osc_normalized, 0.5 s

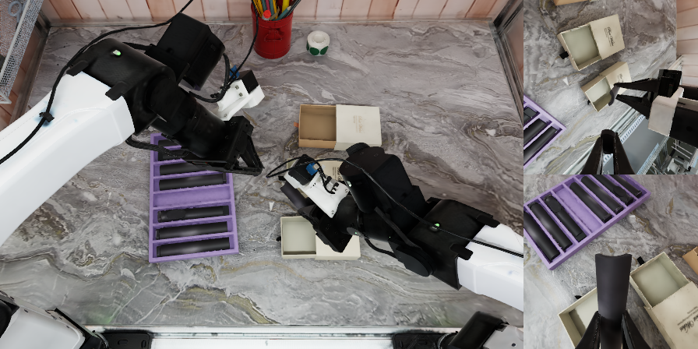R 227 -63 104, 36 56 -75, 82 -57 -3, 20. L 262 28 195, -11 -61 -78, -33 -72 61, 11. Camera 29 8 693, 40 1 -92, 0 -100 -1

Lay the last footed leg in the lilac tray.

[0.002, 0.023, -0.007, 0.017, -0.009, 0.072, 1.00, -0.015, -0.027, -0.053, 0.010, 0.003, -0.005, 1.00]
